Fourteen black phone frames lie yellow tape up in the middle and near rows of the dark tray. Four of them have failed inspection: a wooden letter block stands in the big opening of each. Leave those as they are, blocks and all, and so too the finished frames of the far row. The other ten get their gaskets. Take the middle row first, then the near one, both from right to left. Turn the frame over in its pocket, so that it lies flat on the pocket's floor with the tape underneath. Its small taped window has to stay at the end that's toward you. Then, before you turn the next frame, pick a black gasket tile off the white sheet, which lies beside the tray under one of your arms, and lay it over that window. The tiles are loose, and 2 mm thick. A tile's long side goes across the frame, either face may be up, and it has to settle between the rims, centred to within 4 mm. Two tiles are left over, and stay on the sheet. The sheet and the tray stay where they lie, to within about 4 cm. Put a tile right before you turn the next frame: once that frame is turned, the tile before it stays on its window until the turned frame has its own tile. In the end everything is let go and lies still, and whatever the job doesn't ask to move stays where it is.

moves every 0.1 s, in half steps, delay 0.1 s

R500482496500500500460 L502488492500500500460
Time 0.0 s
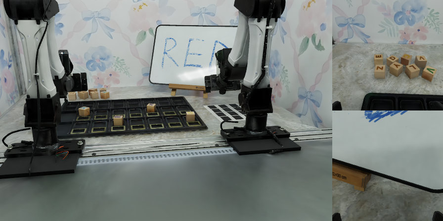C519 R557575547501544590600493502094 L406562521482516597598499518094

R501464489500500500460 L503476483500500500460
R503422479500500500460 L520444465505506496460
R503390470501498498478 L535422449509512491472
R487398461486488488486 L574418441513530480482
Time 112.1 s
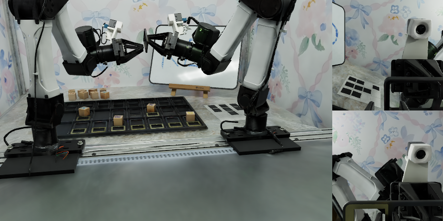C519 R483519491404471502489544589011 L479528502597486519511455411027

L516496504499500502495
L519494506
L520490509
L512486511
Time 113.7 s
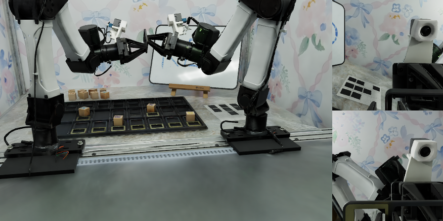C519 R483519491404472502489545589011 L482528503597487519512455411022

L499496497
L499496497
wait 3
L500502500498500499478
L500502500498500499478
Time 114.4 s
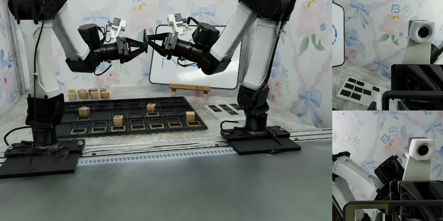C519 R483519491404472502489545589011 L482527503597487519512455411015

L500502500498500499493
hold
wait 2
R500500500498500499521
R500500500498500499521
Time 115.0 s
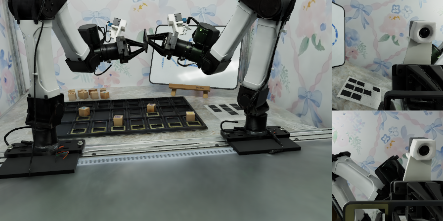C519 R483519491404472502489545589013 L482527503597487520512455411005

R519498504498500499518
R537492507499498502500 L500506500
R576498515498508499500 L500508500
R607510514497514494500 L501508498
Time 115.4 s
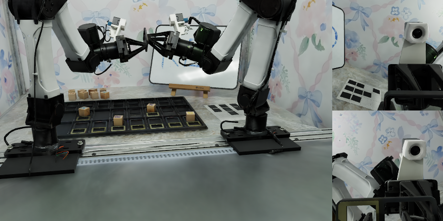C519 R487519495404472506493546589031 L482526503597486520512456411005

R616538514494530483500 L489520503499490506496
R606562516488542473500 L478532506499480511496
R590586520481548464500 L463544514500466521496
R582606534475552459500 L453544519504456530496
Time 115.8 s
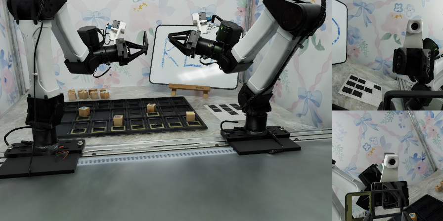C519 R506520497406477527514544589031 L481531502597490524517454413005

R584624551469558453500 L440554530507448545496
R586638555463560447500 L429574536503442557496
R594644553461560442500 L424594538498446570496
R601646549458558440500 L420610536492452580496
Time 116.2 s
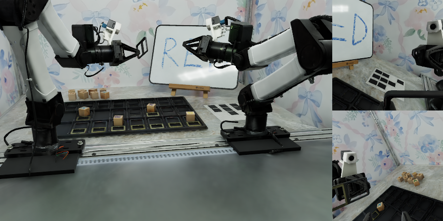C519 R520531504417498556549545574031 L473534505588506547546465418005

R607636546457554437500 L419614530487464589496
R610620541458550435500 L420602529488474594496
R612612537458542435500 L419588521488486596496
R612612533455536433500 L420584512486496595496
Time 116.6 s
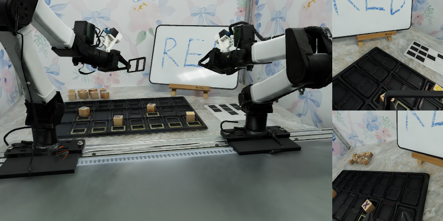C519 R537548513442533575580538545031 L464548510570541558568485428005

R615612532450528433500 L418586507480506597496
R614604529449520435500 L418592503474514596496
R611592530451510440500 L420586496472524592496
R607584530451502445500 L422578493469530588496
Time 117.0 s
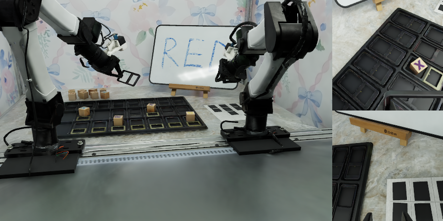C519 R556566520471570566596520521031 L455559514548572551567509426005

R596574526454494451500 L423570489468538583496
R588566524455490457500 L424564488465542579496
R563564515467488468500 L426558484463546574496
R543568506475488479500 L427554482459548569496
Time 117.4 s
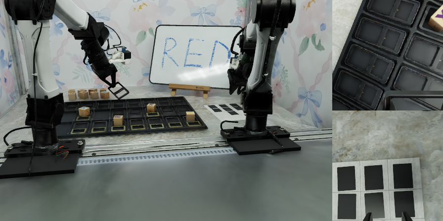C519 R571578525489589545598503518031 L447568516524591533547519414005

R521558496488490489500 L433556481460548560496
R509544500497492494500 L438558479461546554496
R501530503504494497500 L450566474467536539496
R498528499 L461570476473528528496
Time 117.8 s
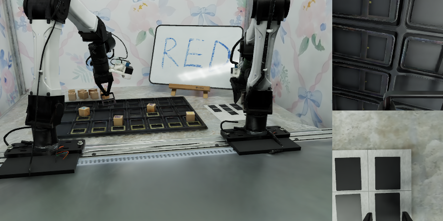C519 R574586525493592539598499521031 L440578517504599515524514404005

R496522495 L473558478481518517496
R495514497 L480548482488510509496
R496510495 L485536485493506505496
R495510493 L489530487494504503496
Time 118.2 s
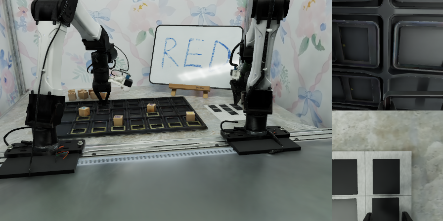C519 R574587526493591540598498522031 L438585516500599510517510402005

R493512492 L488522489494504503496
R494512490 L489516487493502505496
R494510490 L488512484491502504496
R494506494 L489512482491502504496
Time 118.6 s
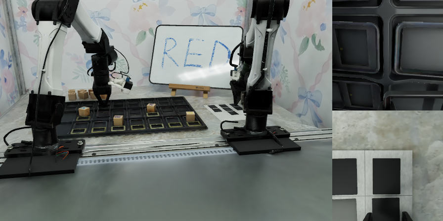C519 R574588525493592539598498522031 L438587516500599512516512402005

R496502500 L487512482489502503496
R497500501 L488512480489502503496
R496500500 L490510481489502503496
L490506485492500502496
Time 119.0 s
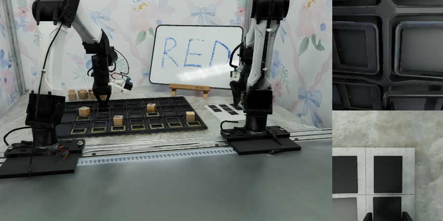C519 R573588525492592539597499522031 L438588516499599511515511402005

L492502489
L495500493
L497500496
hold
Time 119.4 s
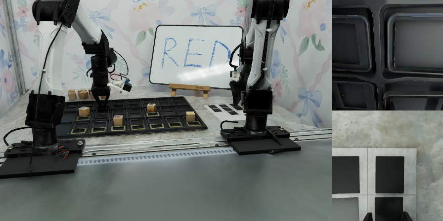C519 R573589525491592539597499523031 L437588515498600508515508402005

hold
hold
hold
R502508501500500500512 L500500500500500500523
R502516501500502500512 L500500500500500500523
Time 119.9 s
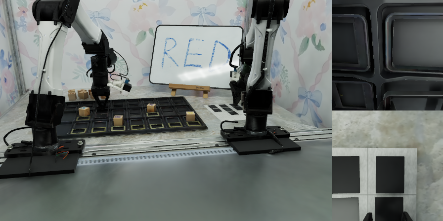C519 R573589525491592539597500523036 L437588514498600508515508401010

R503520502500502500507 L500500500500500500517
R504518505 L499498502
R503508506 L500500500
R502502508 L500500500
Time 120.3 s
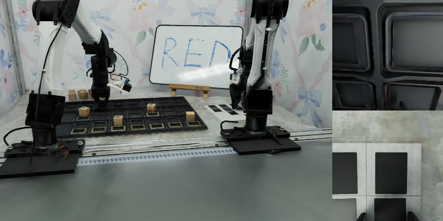C519 R573591525491592539597500523042 L437588514498600508515508401027

R503504504
R503504502
R502504501
R503504499
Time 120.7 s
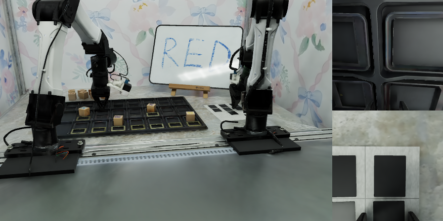C519 R573591525491591540597500523042 L437588514498600508515508401027

hold
hold
hold
hold
R502502497
R502502497
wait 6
R501502498500500500481
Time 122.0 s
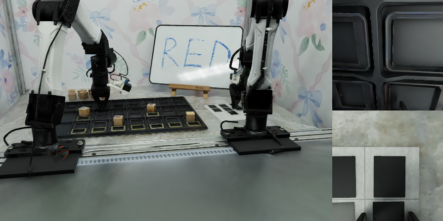C519 R573591526491591540597500522042 L437588514498600508515508401027

R499502497500500500481
R501502498498500499488
R502502497498500499494
R502502497498500499494
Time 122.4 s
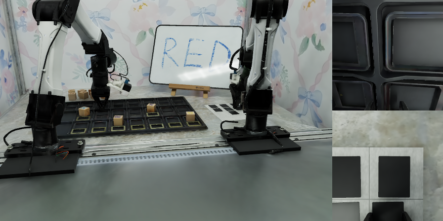C519 R573591526490591540597500522030 L437588514498600508515508401027

R502502497498500499494
R502502497498500499504
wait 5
R501484498 L502482501
R501464498 L502466501
R497420501 L500428500503498499500
R494376503503496499500 L498390503505498496500
R446370506511478501500 L477378485514480483500
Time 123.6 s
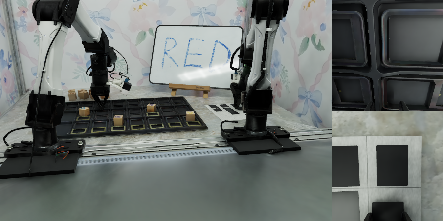C519 R574586523493593535598500521030 L437584514498600505515506401027

R401386497510460503500 L457382462523464472500
R354438474504440505500 L438408438524450461500
R339468465502432505500 L440432432525444455500
R336474470506430506500 L451448440529444452500
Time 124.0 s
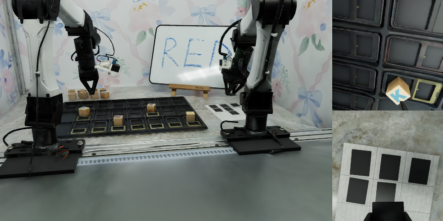C519 R557576520485593532590499544030 L426569505508598517536513408027

R335474476509430508500 L457450451534442452500
R334474478510430510500 L463446463537446454500
R332474482510432510500 L465444472540448458500
R326472488511434513500 L472448480537454463500
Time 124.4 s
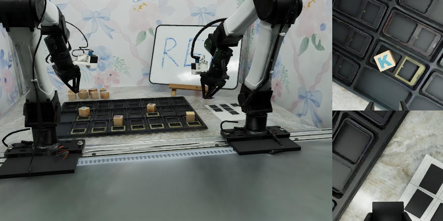C519 R534578512476595522568500574030 L416564495518592535565515426027

R320466491512436516500 L476454482534458468500
R315466491513440518500 L484460491531468474500
R312466489510442519500 L489464496526474478500
R310466483509444521500 L493468501523480483500
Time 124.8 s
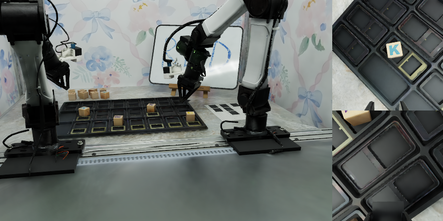C519 R510579508471595512541501591030 L411560490519585549580515442027

R309466480507448520500 L492470502522482485500
R309466476506450522500 L497474505518488489500
R310466472504452521500 L500478509516494493500
R314468465501456519500 L505480512513498493500
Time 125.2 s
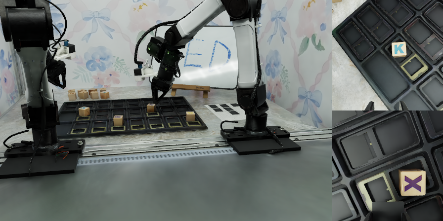C519 R483579505467594506517499599030 L409559488519582553585514449027

R317470459499458518500 L505480512512498495500
R324472454496462516500 L502482513512498495500
R332474452495464513500 L502482513512498495500
R352484454496468511500 L503484511511500497500
